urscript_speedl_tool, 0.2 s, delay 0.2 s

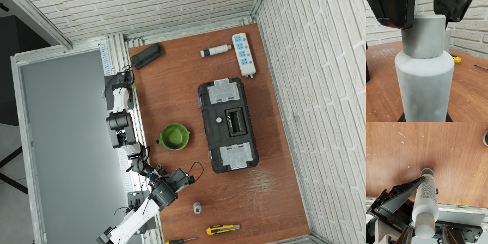R -70 1158 -125, 1 100 -1, 31 -1 -95, 33. L -69 1259 -122, 88 1 -47, -47 0 -88, 31. Camera 1332, -1 99 13, 100 1 0

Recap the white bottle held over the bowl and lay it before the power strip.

speedl(in_tool([0.015, -0.005, -0.077, 0.11, 0.25, 0.01]), a=5) # right
rq_move(165) # right
speedl(in_tool([0.005, -0.004, -0.002, 0.01, -0.04, 0.04]), a=5) # left
rq_move(255) # left
